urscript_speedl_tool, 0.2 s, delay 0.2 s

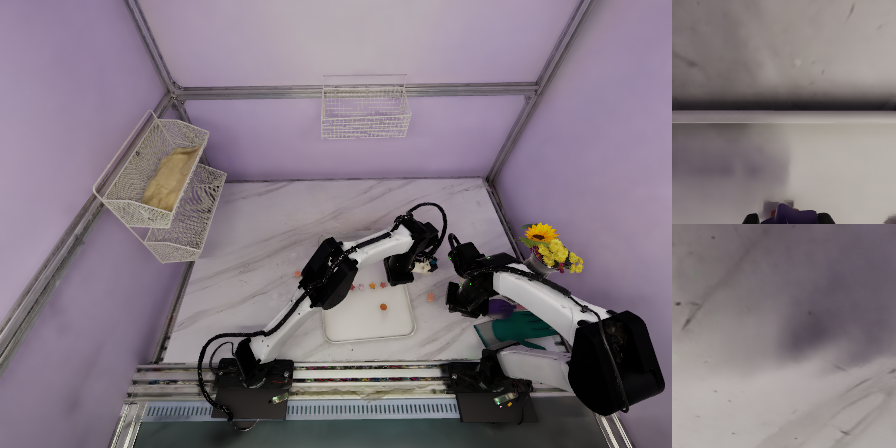R 332 806 311, 0 100 0, 94 0 -33, 28. L 165 821 414, -6 100 -2, 10 -2 -99, 21. Camera 861, -1 79 61, 100 1 0

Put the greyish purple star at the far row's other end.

speedl(in_tool([-0.005, 0.002, 0.000, -0.01, -0.03, 0.00]), a=5) # right
rq_move(180) # right
speedl(in_tool([0.002, 0.000, -0.001, 0.00, 0.02, -0.02]), a=5) # left
rq_move(206) # left
